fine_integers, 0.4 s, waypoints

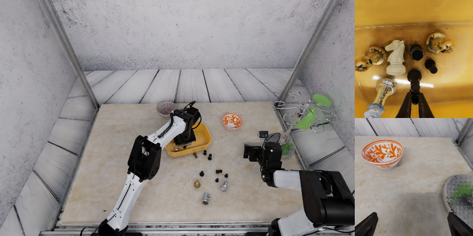R 392 -319 81, 88 -7 -48, -5 -100 5, 96. L 433 29 37, 14 -2 -99, 23 -97 5, 8. Camera -122 55 887, 66 1 -76, 0 -100 -1
39234,-31871,8059,26449,-361,15684,9615,43295,2851,3750,30787,3565,2059,845

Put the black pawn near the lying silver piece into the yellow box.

39240,-31878,8077,26437,-360,15689,9620,43228,2999,4905,30813,3566,2017,1920
